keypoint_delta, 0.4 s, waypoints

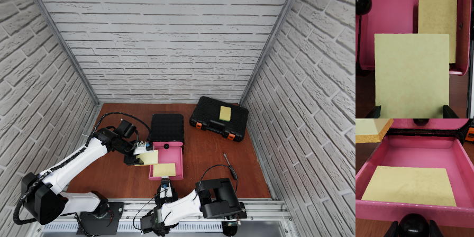R -47 785 222, -9 37 93, 100 -1 10, 31. L -169 712 323, 45 89 4, 7 1 -100, 57. Camera 882, 1 78 63, 100 -1 0

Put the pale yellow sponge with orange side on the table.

R500500500510500501490500499 L372569532489505509506499488
